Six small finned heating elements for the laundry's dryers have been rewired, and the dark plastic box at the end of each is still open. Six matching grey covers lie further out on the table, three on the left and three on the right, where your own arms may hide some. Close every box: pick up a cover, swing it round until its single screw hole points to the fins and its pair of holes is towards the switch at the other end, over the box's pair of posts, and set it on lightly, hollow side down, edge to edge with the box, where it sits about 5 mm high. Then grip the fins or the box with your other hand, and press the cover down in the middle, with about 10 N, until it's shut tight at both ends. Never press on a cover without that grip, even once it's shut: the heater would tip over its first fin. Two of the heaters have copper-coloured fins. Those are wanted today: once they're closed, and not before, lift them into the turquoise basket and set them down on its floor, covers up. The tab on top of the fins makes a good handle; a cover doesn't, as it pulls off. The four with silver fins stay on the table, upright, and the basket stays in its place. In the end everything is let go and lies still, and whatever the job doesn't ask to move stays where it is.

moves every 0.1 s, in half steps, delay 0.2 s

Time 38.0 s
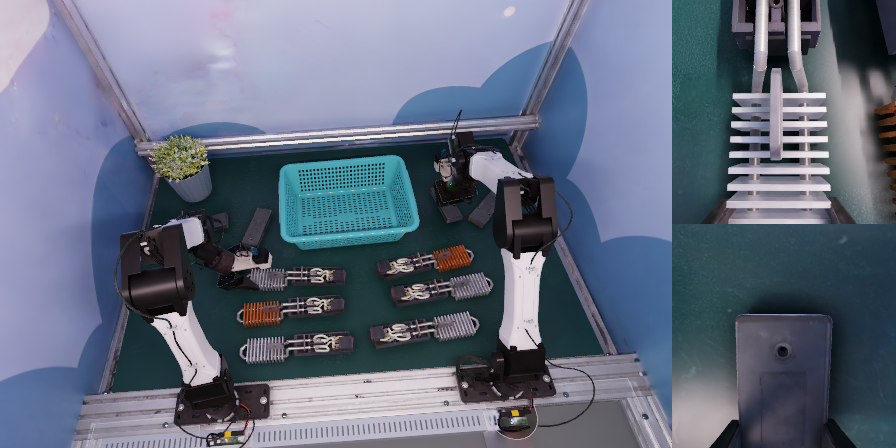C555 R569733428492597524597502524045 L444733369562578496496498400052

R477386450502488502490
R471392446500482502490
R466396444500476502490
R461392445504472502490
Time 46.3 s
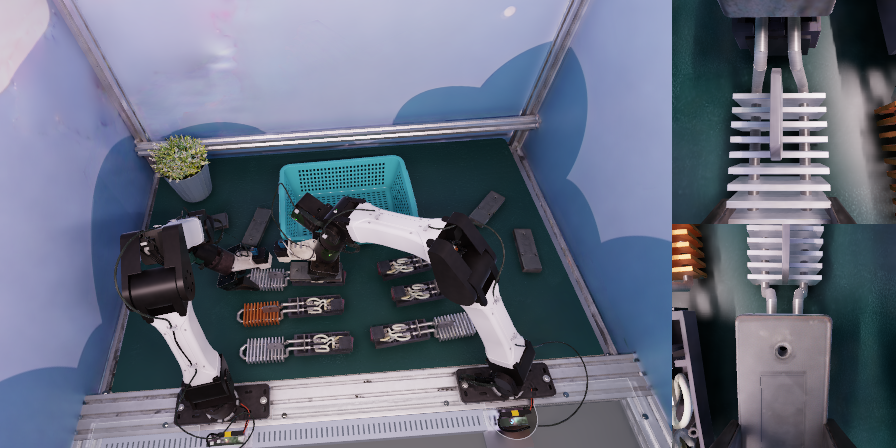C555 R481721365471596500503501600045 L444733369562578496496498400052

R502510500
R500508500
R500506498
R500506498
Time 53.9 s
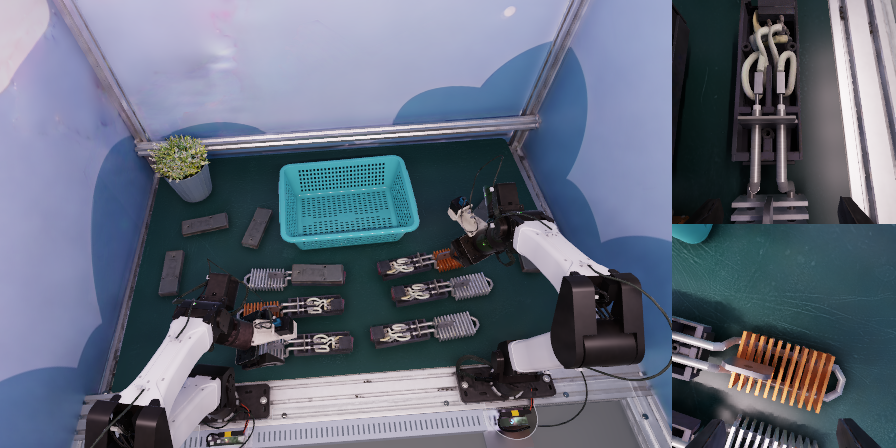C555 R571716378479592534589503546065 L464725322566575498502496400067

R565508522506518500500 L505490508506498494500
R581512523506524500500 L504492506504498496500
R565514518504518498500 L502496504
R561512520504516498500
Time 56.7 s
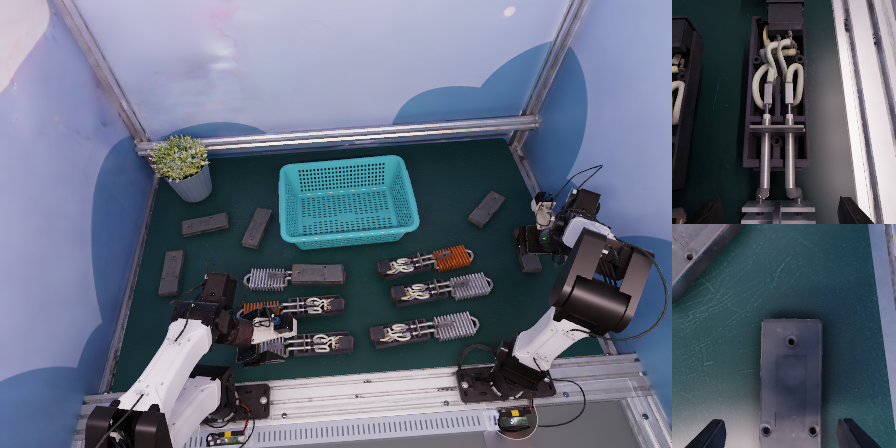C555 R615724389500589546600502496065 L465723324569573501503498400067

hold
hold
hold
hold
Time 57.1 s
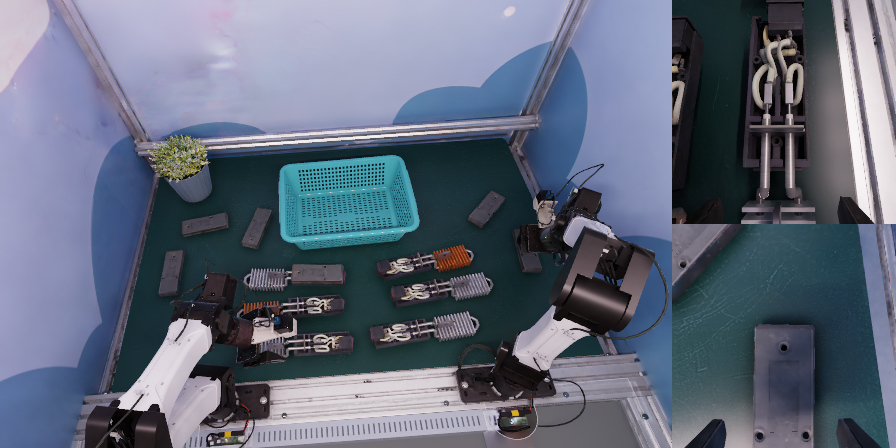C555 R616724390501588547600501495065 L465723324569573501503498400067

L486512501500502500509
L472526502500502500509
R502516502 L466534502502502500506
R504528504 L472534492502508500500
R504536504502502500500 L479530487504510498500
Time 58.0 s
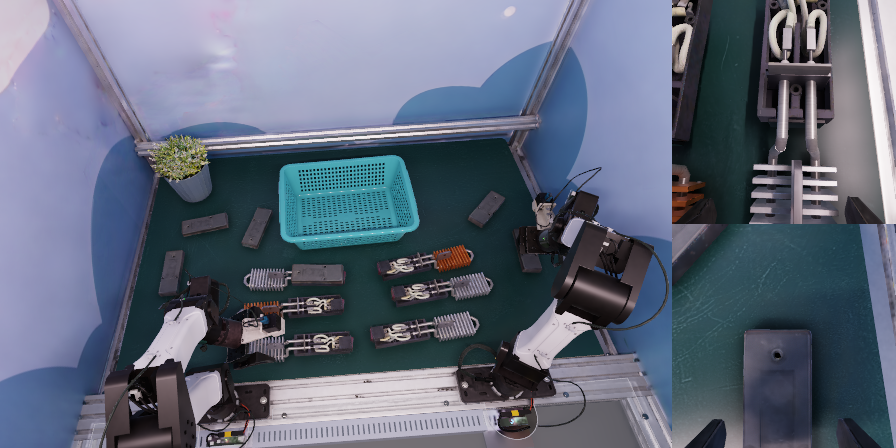C555 R617728391502588548600501494065 L458729326568573503506498400075

R493526490 L491518485
R493528488 L491518485
R491526487 L493518484498506500500
R491522487 L497514484498506500500
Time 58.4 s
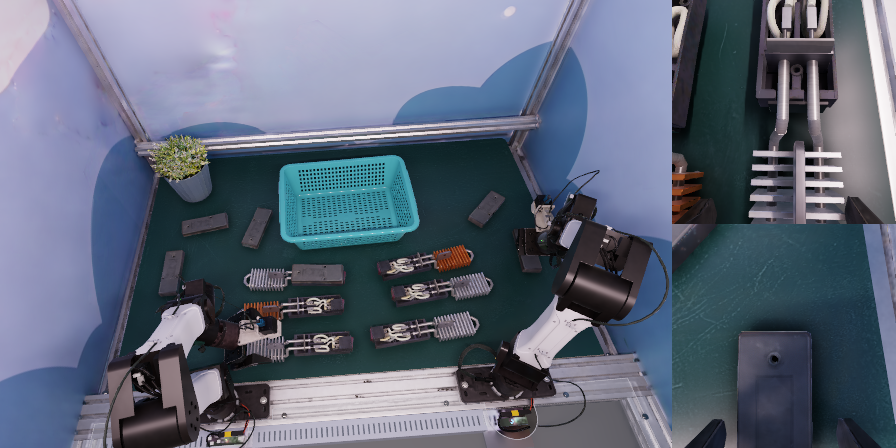C555 R618730391502588548600501494065 L456731326568573503506499400075

R493516490 L501510484498506500500
R493514490 L503508484
R493514488 L503508482
R493512490 L503506482
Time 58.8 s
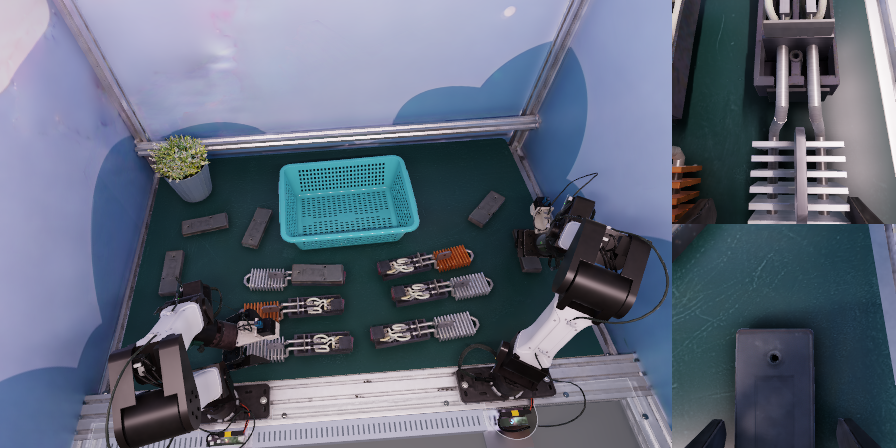C555 R618732391502588548600501494065 L455732326568573503504500400075

R494506494 L503506482494502498500
R498502498 L503504484494502498500
L503502488
L503500490
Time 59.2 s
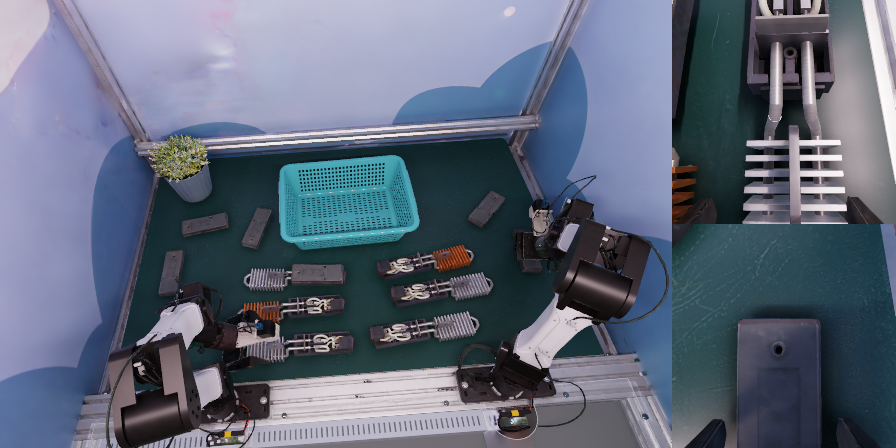C555 R617733390502588547600501494065 L455733325568573502503500400075

L502500494
L502500496
hold
hold
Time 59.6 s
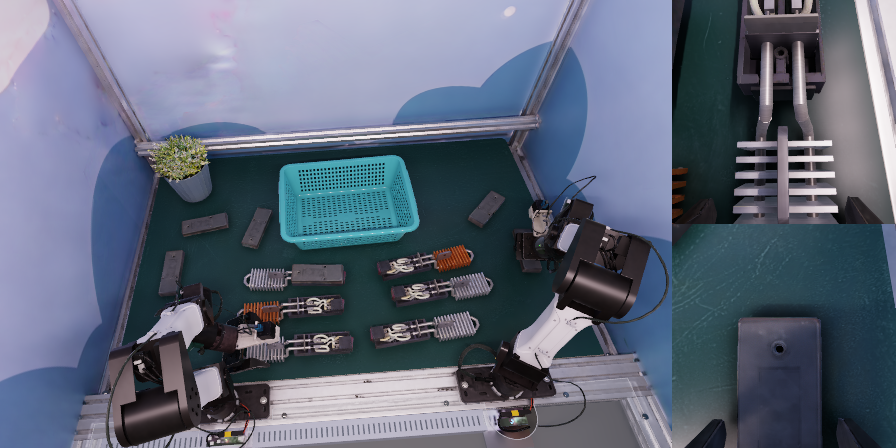C555 R617733390502588547600501494065 L455733324568573501502499400075

hold
R498500500498500500465 L500500498500498500461
R498500500498500500465 L500500500500498500461
R498500500498500500480 L500500500500498500479
R498500500498500500486 L500500502500500500485
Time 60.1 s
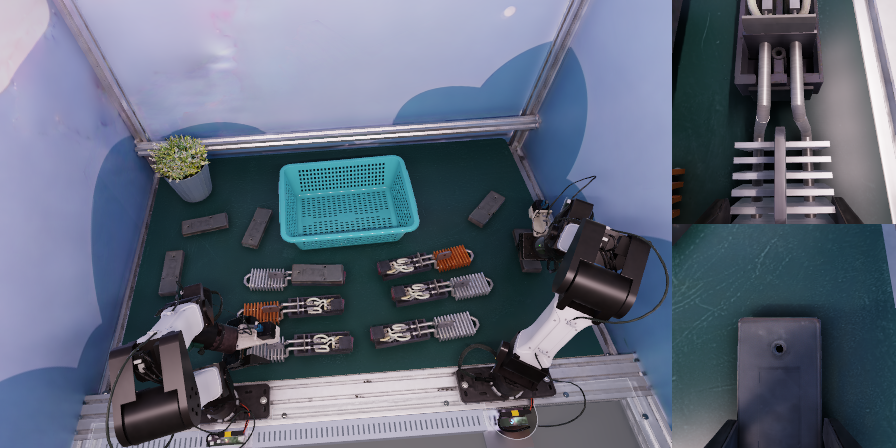C555 R617733390502588547600501494048 L455733324568573500502498400055

R500500500498500500485 L500500502500500500485
R500500500500500500486 L500500502500500500485
R483482487496496502490
R464464474492492505490
R442450462494484506490
R426440459496474504490
R424442463502470502490
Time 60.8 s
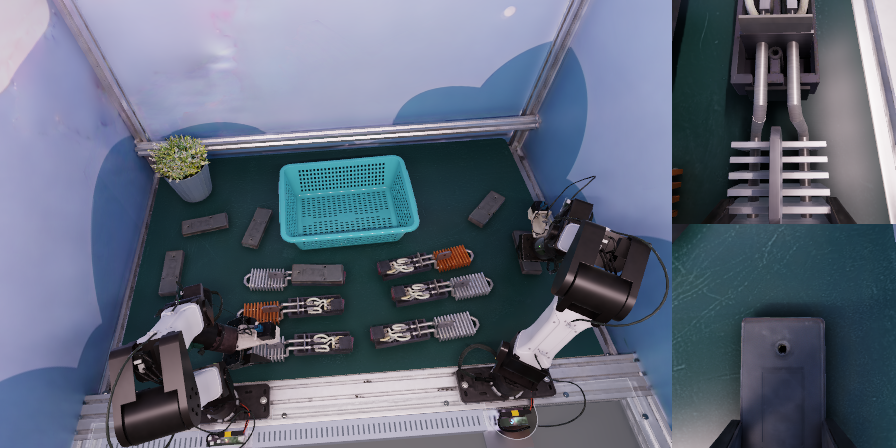C555 R615732387500590544600503495045 L455733324568573500502498400052

R419456457500466502490
R415466451498464502490
R413466450498462502490
R413464450500462502490
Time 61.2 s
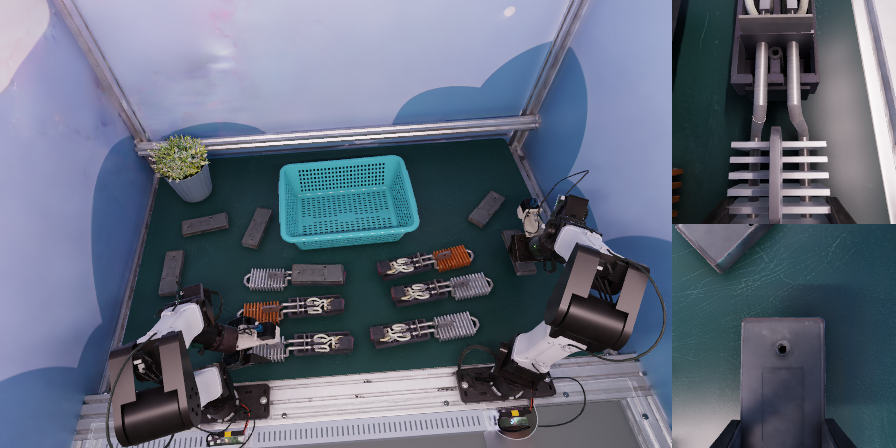C555 R605723382494590543600503507045 L455733324568573500502498400052

R415462451502462502490
R415466451502464502490
R413470450502462502490
R413474450502462500490
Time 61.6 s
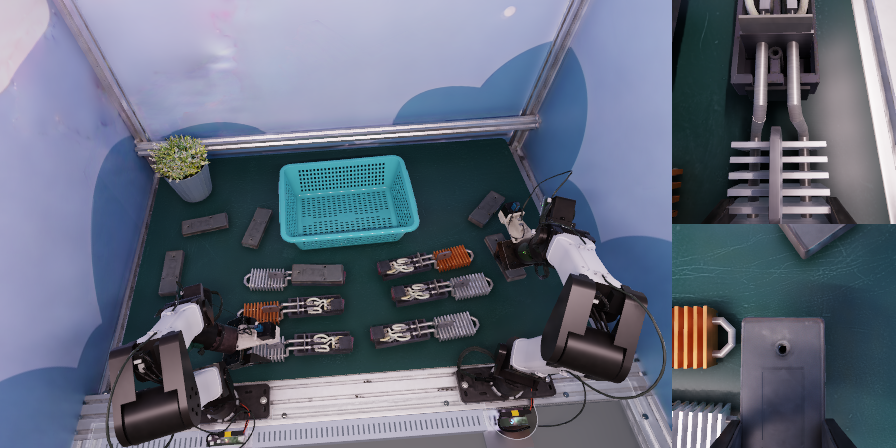C555 R593718375487590542597503524045 L455733324568573500502498400052

R417476451502464500490
R417478453502466500490
R417482455502466500490
R421486457502468500490
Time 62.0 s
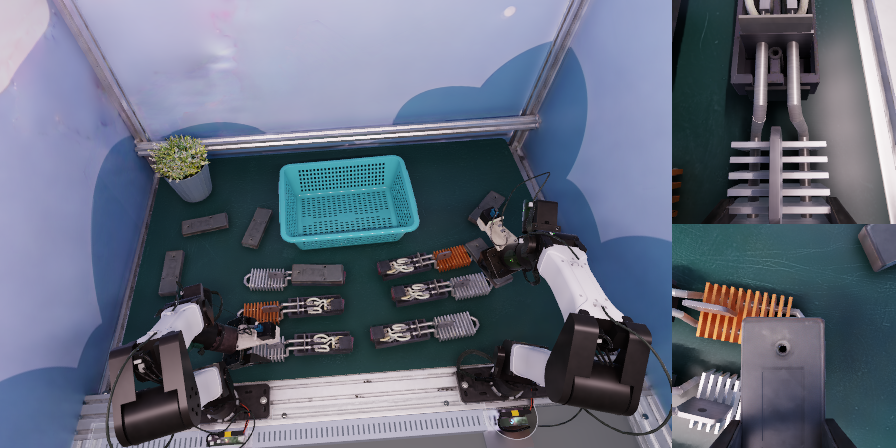C555 R580713368480590540591502541045 L455733324568573500502498400052

R423490457502470500490
R422492459502474500490
R422492461504474500490
R424494463504476500490
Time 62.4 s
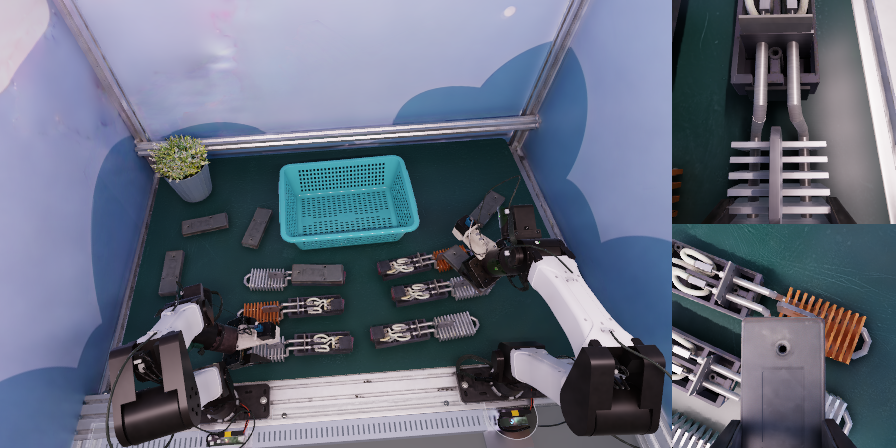C555 R568711362473589537582501557045 L455733324568573500502498400052

R426496465504478502490
R424496465504478502490
R424496467506478502490
R422492471508478504490
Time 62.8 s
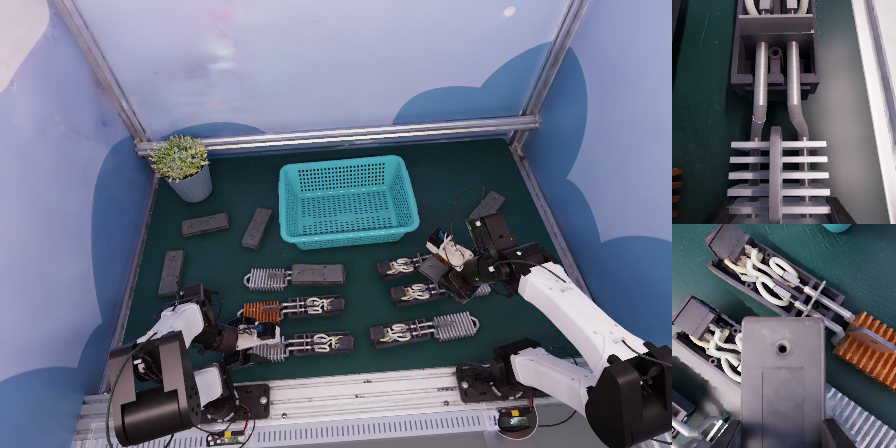C555 R553711354467589530569501572045 L455733324568573500502498400052

R419490475508480506490
R445492488508488506490
R441490490508488506490
R433486490508484506490
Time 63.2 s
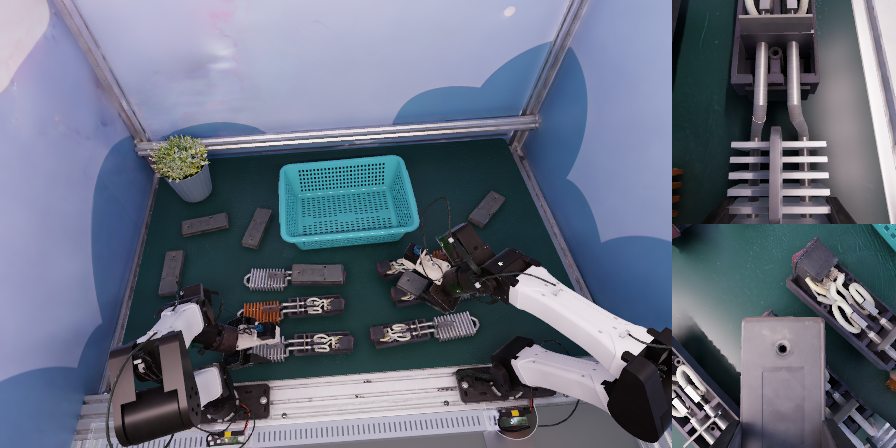C555 R541711346462589524556502583045 L455733324568573500502498400052

R415484481508476506490
R430478492507484508490
R426470495509484513490
R420468493509482513490
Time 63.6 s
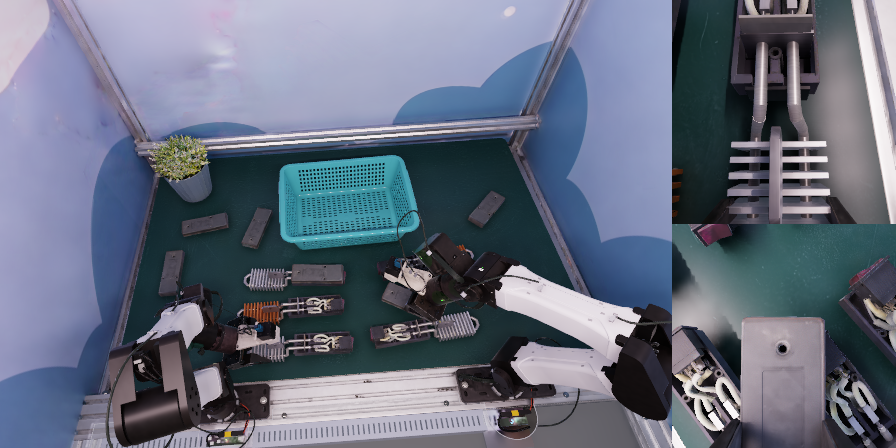C555 R534713342462591518548503588045 L455733324568573500502498400052

R405472482509474513490
R425472489509482513490
R425472489509482513490
R419470487507480510490
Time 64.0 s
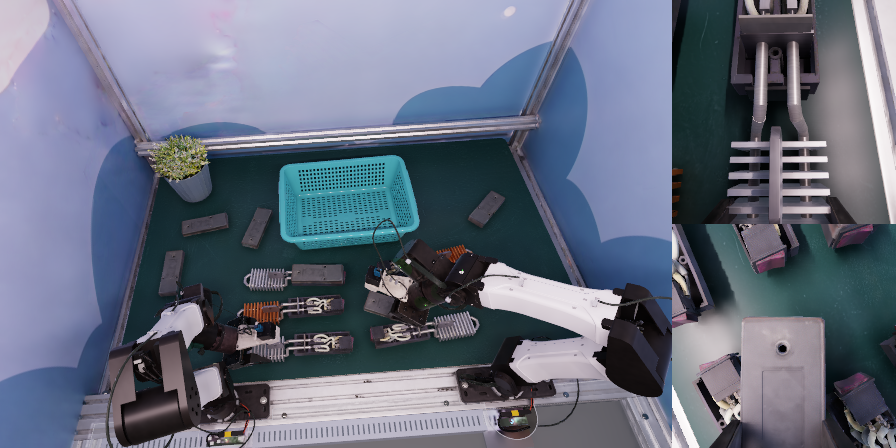C555 R523713337459590512535503594045 L455733324568573500502498400052

R401472480505474510490
R397472477505472512490
R399474474505470512490
R398472469505468514490
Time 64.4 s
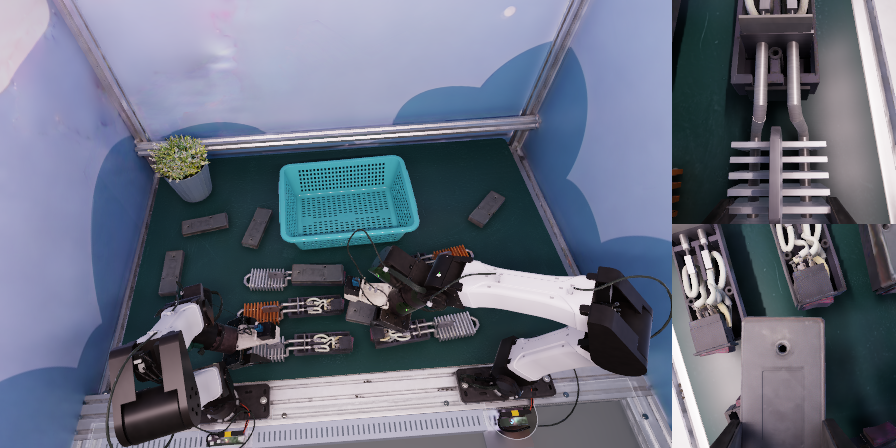C555 R513713333458591507524503597045 L455733324568573500502498400052

R396476469505466514490
R400480472505468514490
R409484476505472512490
R421482479505474512490
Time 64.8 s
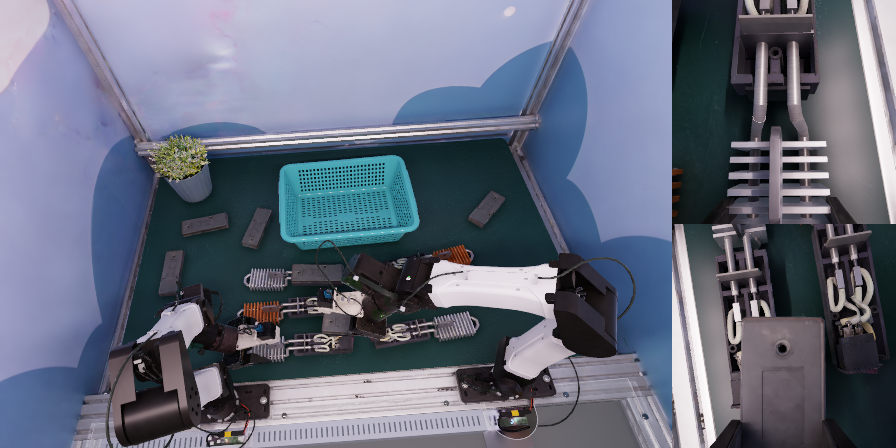C555 R500713328457590501510504599045 L455733324568573500502498400052

R437488484505482512490
R449494489503488512490
R458498491503492510490
R460496493503494510490
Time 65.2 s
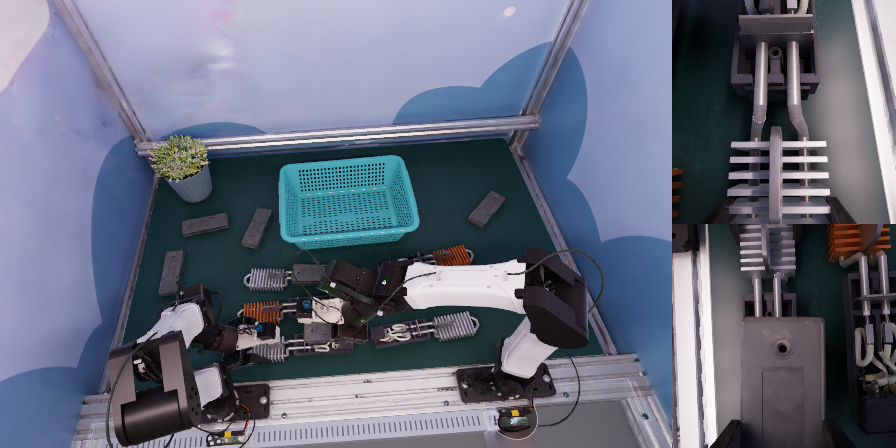C555 R491714325457590497500503600045 L455733324568573500502498400052

R460492493503494512490
R460488495503494512490
R462488498503496512490
R462490498503496512490
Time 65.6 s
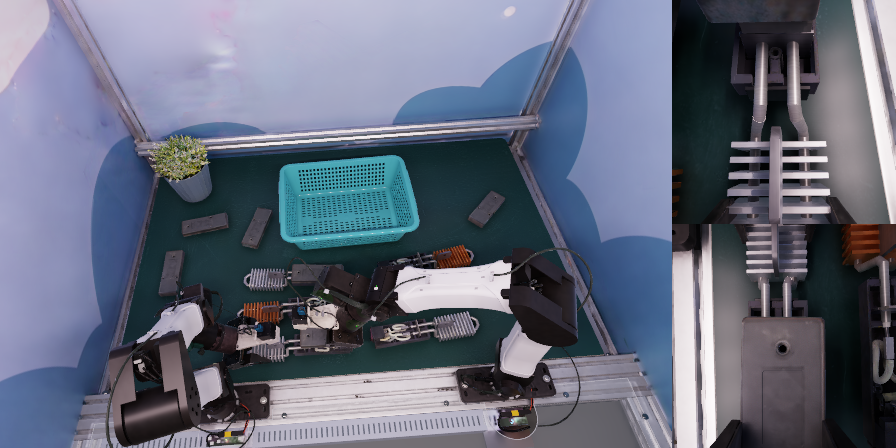C555 R489718324458591496498503600045 L455733324568573500502498400052

R466488498503496512490
R468484498503498512490
R468484498503498512490
R468484498503498512490
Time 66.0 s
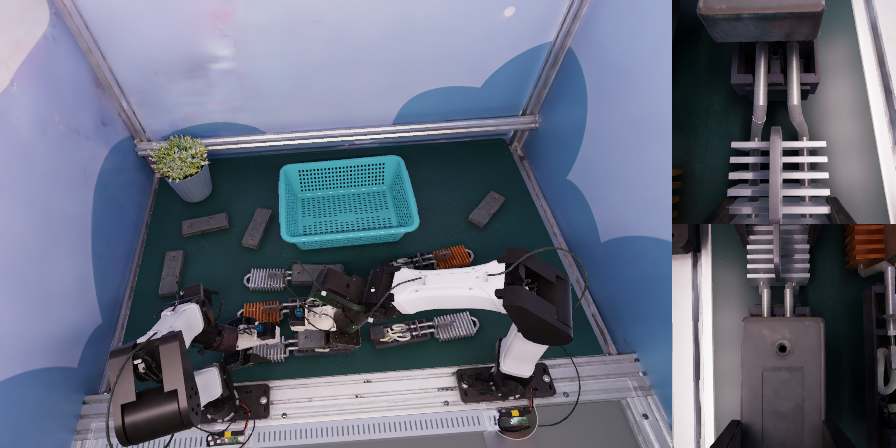C555 R488719323458591496498503600045 L455733324568573500502498400052

R468484498503498512490
R468484498503498512490
R468484498503496512490
R468484498503496512490
R468484498503496512490
R486476499501498508490
R500470498502498506490
R506468498
R502464498501498508490
R494458500503498514490
R486464497503498514490
R482472495503498512490
R481480491501498510490
R484482493501498508490
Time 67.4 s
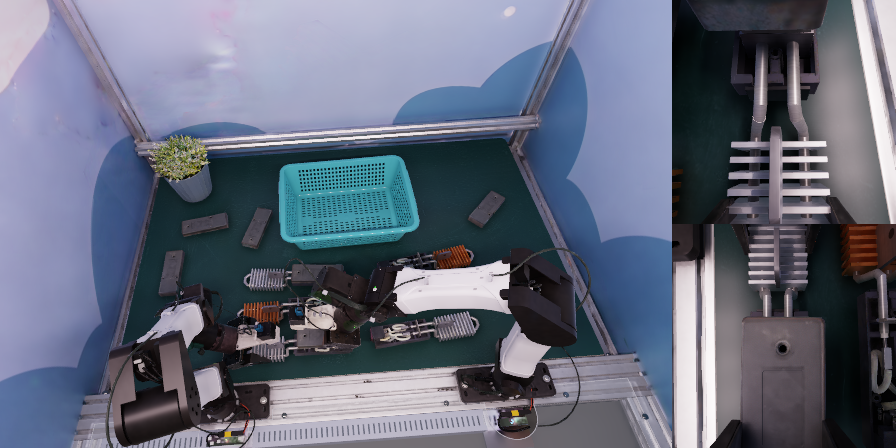C555 R487717323456590497498502600045 L455733324568573500502498400052

R486488497502500506490
R488496499
R488500499
R490500501
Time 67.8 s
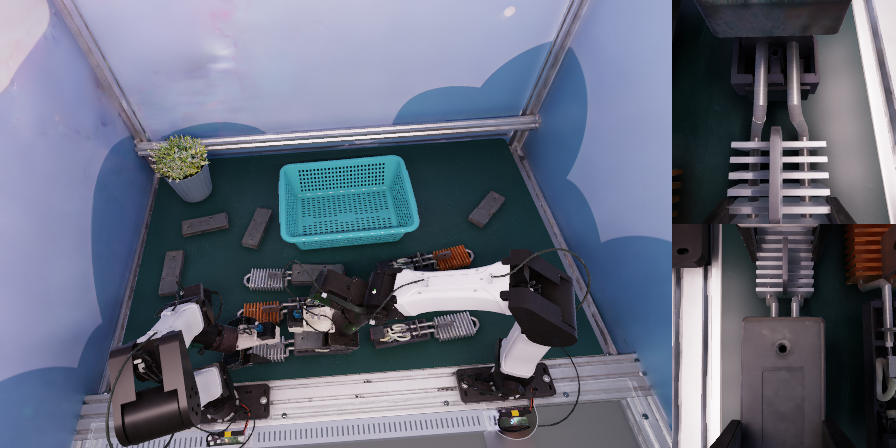C555 R486717322455589497497502600045 L455733324568573500502498400052

R494498502
R496498502
hold
hold
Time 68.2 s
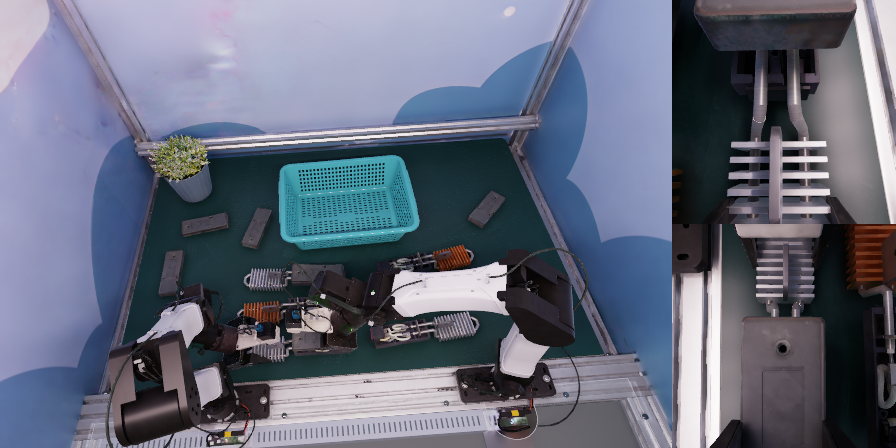C555 R485717322454589497496502600045 L455733324568573500502498400052

hold
hold
hold
hold
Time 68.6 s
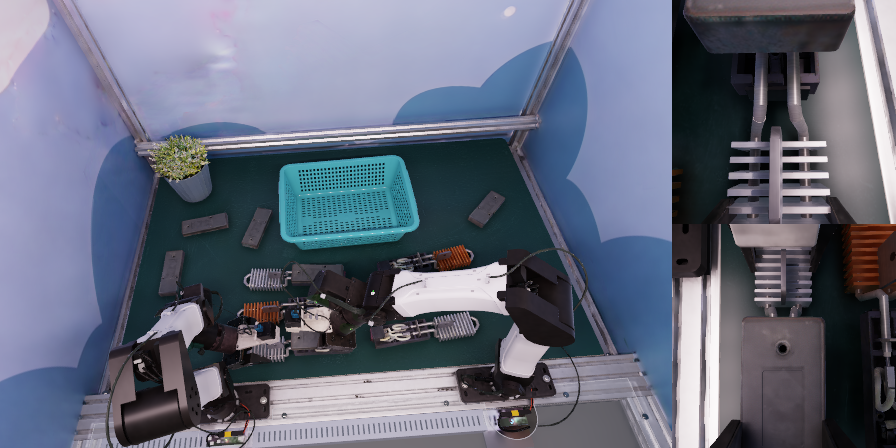C555 R484717322453588497497502600045 L455733324568573500502498400052

hold
hold
hold
hold
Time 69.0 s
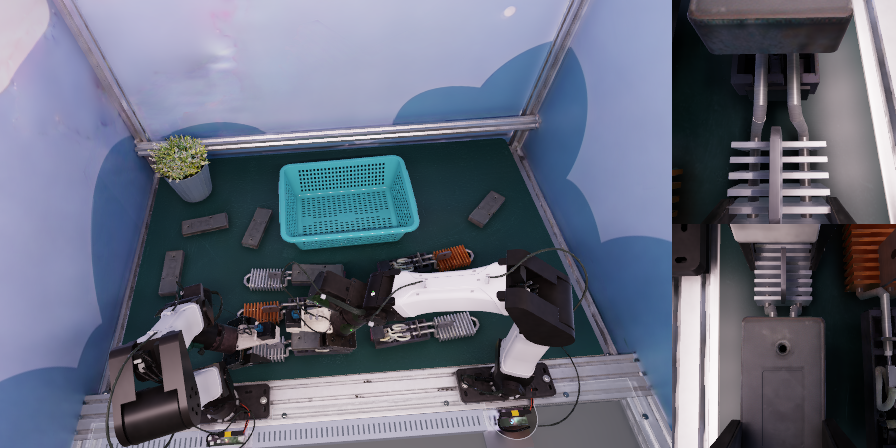C555 R485717322453588497497501600045 L455733324568573500502498400052

R498502500
R496508500502500504490
R496508500
R498512500
R496510502
R496508502
R496506502
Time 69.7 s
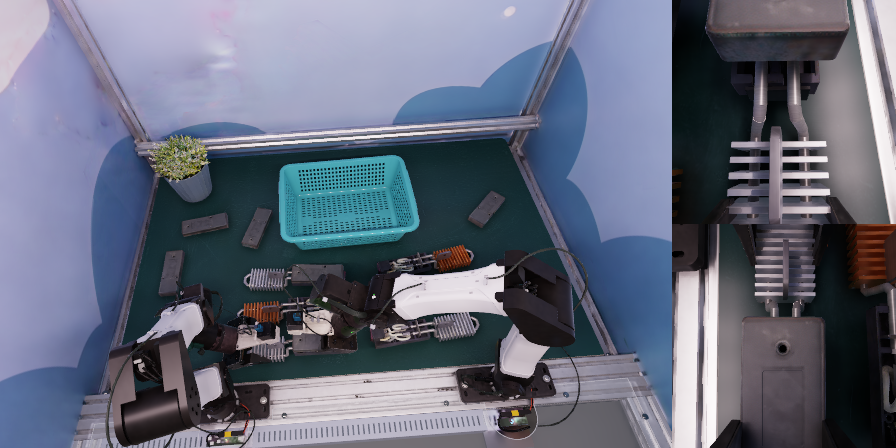C555 R485719322452588498497501600045 L455733324568573500502498400052

R496502502
R496500502
hold
hold
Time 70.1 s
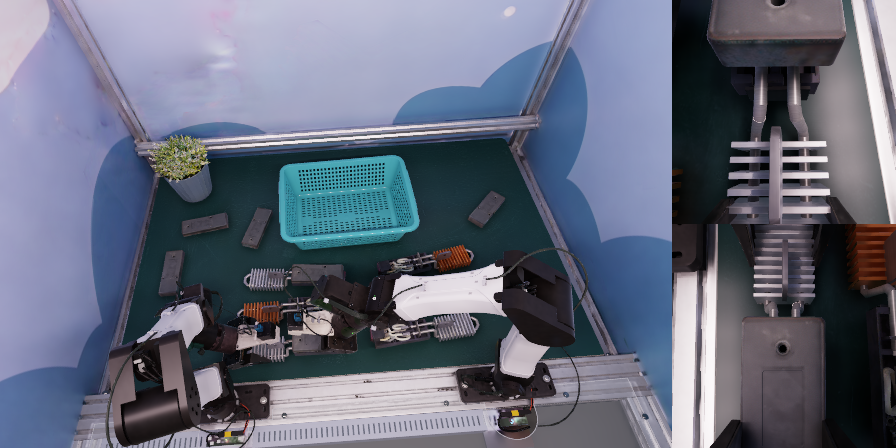C555 R485720322452587498497501600045 L455733324568573500502498400052

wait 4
R500502504
R499502508502500500490
R499500508
R499498508
R500500506
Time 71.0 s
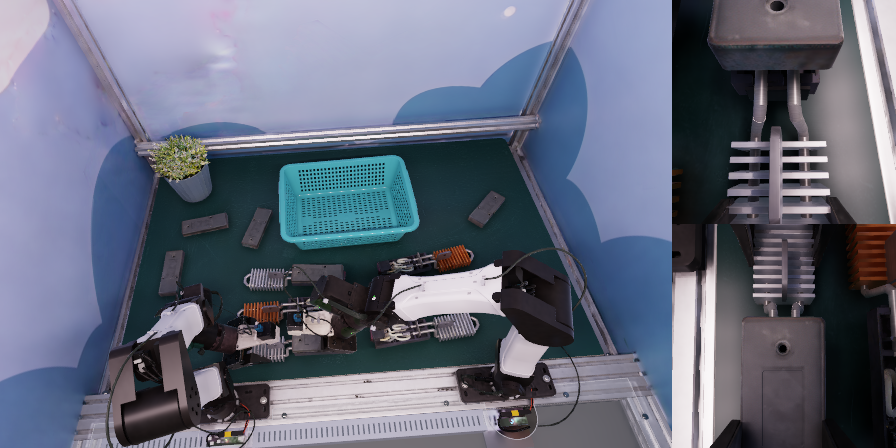C555 R485720322451587498497501600045 L455733324568573500502498400052

R500500506
R500500506
R502500506
hold
R502504502500498498490
R502510502500498496490
R502512502
R502514500498500496490
R502512500498500496490
R502508502
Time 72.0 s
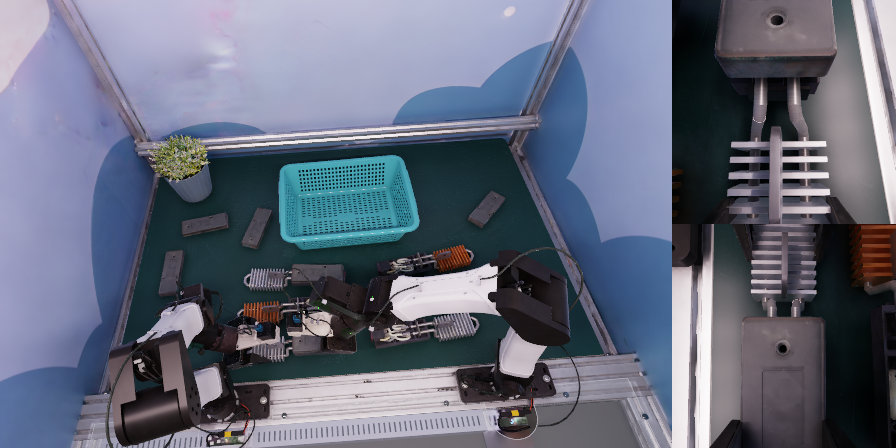C555 R485722322453588498496501600045 L455733324568573500502498400052

R502504500
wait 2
R502508500
R502512500
R512524497498500494490
R520532495497500490490
R528540494497500486490
R528540494495500486490
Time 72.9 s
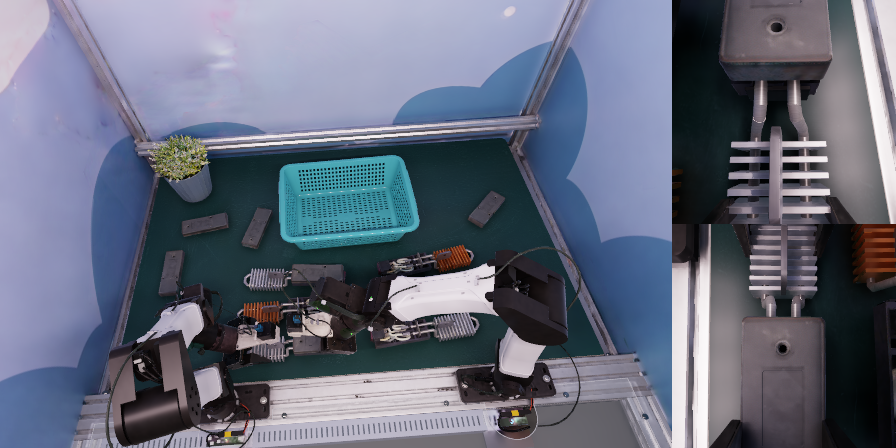C555 R485722322454589498497501600045 L455733324568573500502498400052

R533544492495500482490
R537548492495500480490
R541552491495500478490
R545556491494500476490
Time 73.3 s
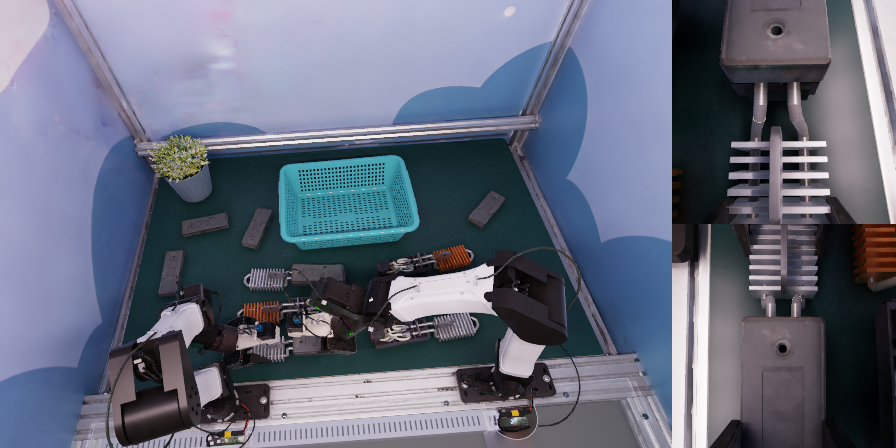C555 R485723322453588498497501600045 L455733324568573500502498400052

R549558489494500474490
R553558487494500474490
R553558487494500472490
R553558487494500474490
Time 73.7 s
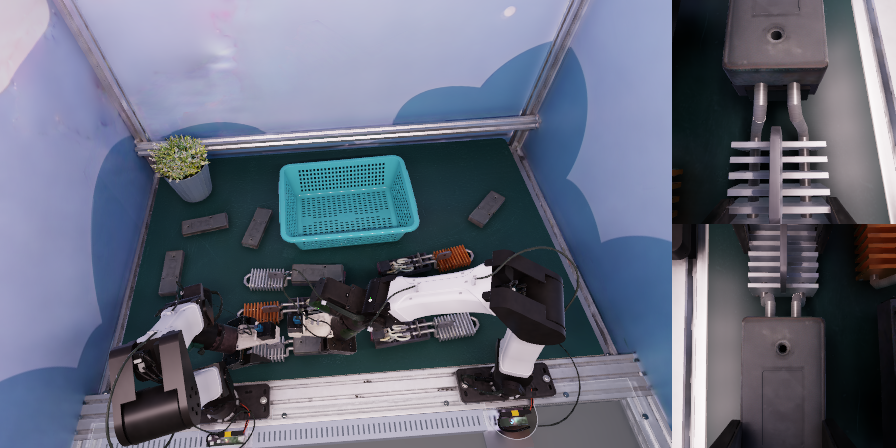C555 R485724322454589497497501600045 L455733324568573500502498400052

R551558487494500474490
R551558489494500474490
R551558489494500474490
R551558487494500474490
R551558487494500474490
R551558487494500474490
R551558487494500474490
R537544490495500482490
R522528495497500488490
R512516497498500494490
R502504498500500500490
R502506498500500498522
R504506498500500498522
R504506500500500498517
R504504500
R504504498
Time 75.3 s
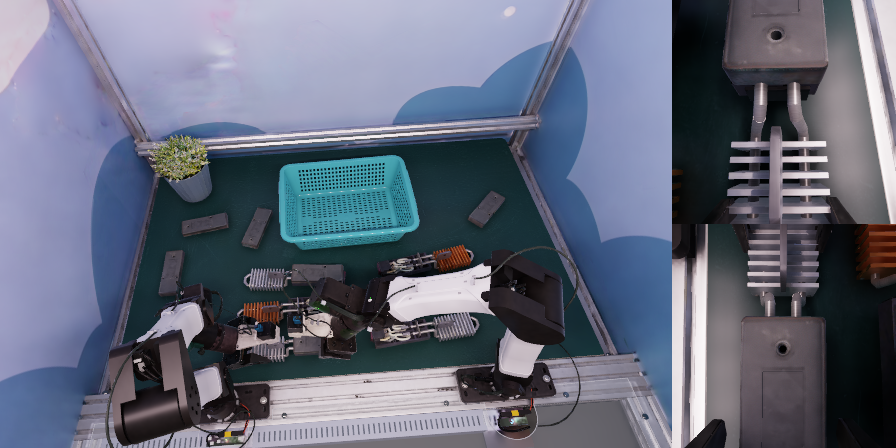C555 R485724322454589497497501600065 L455733324569573500502498400052

R504504498
R520480499500502494500 L500498502502498500531
R538458500499506490500 L500498502502498500531
R550432505501518490500 L502496500502500500523
R549404513502530496500 L502496498
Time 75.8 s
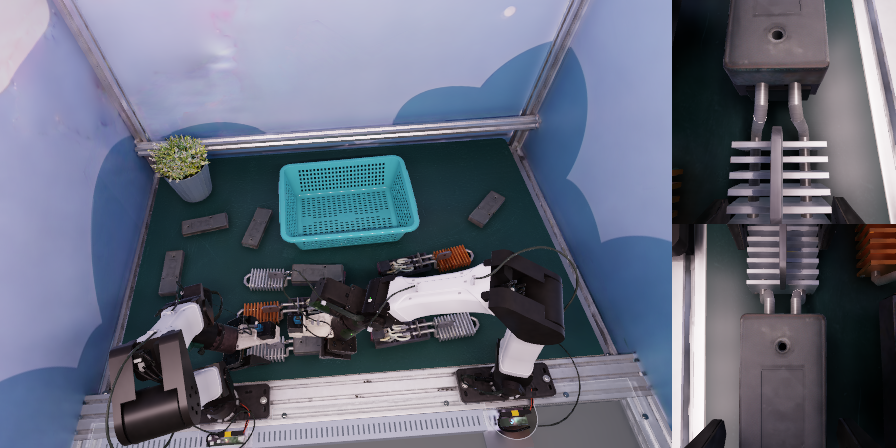C555 R486724322456590497497502600066 L455733324569573500503498400070

R537402516504534500500 L502494498
R549418525502540502500 L510488497
R566436532498544500500 L518482497
R564454528498540500500 L518482497
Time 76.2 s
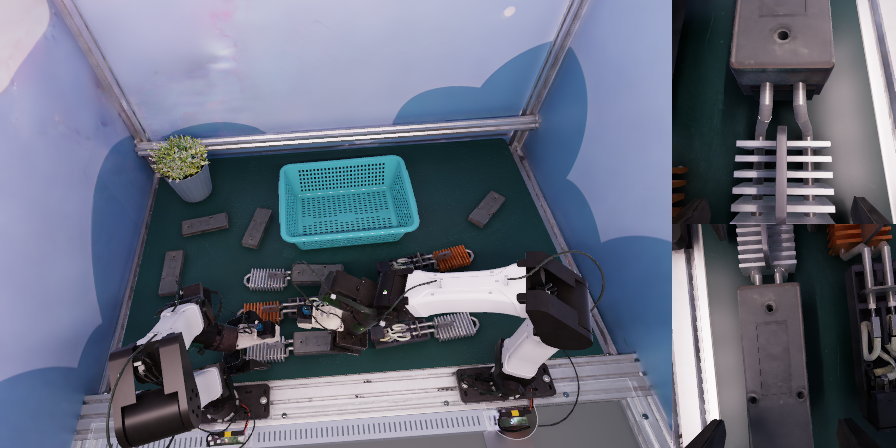C555 R492714324458590503507500600066 L455733324568573501504498400082

R574474533498542498500 L524474496
R582496533496542498500 L530466496494498496500
R576504531496538496500 L530464498
R576502537496540498500 L532458502496496496500
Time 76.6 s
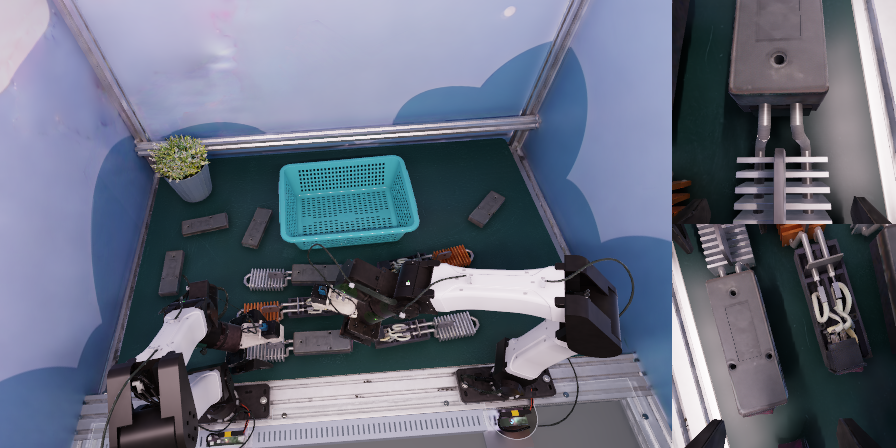C555 R500708328458590511526500597066 L458731324567574501502500400082

R572500539498540500500 L534454500494494496500
R568502536498536500500 L532456500496496496500
R572500541498538500500 L528452502494494496500
R571500545498538500500 L524448502492494497500
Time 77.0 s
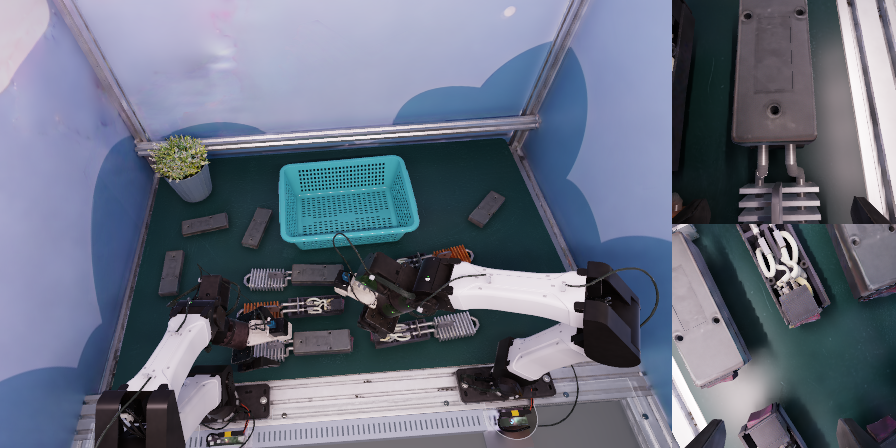C555 R511710335462591517544501590066 L462726324567574500501500400082

R566500540498536500500 L520450501492494499500
R565500544498536498500 L517436509494494502500
R565500546498538500500 L513426513494496504500
R561500544498536500500 L511428515496496506500
